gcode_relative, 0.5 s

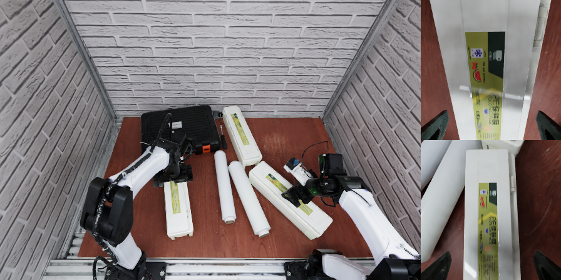R 261 -254 134, 40 35 -85, 65 -76 0, 96. L 300 195 103, 9 3 -100, 19 -98 -1, 95. Camera -111 63 885, 62 -1 -78, 0 -100 1

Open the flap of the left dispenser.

T1 G91 G1 X0.0 Y0.0 Z0.0 A0.0 B0.0 C0.0 S96.8
T2 G91 G1 X0.1 Y0.0 Z-0.1 A0.0 B0.0 C0.0 S94.5
